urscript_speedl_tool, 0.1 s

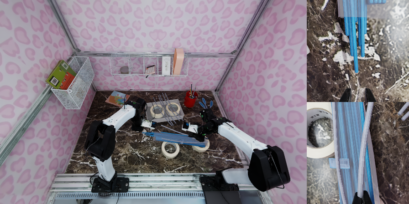R 238 766 359, -46 88 13, 24 -1 97, 2. L -80 772 405, 14 99 -3, -15 -1 -99, 18. Camera 871, 0 77 64, 100 0 0

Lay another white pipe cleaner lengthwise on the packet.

speedl(in_tool([-0.056, -0.024, 0.021, 0.15, -0.02, -0.19]), a=5) # right
rq_move(255) # right
speedl(in_tool([0.000, 0.000, 0.000, 0.00, 0.00, 0.00]), a=5) # left
rq_move(204) # left
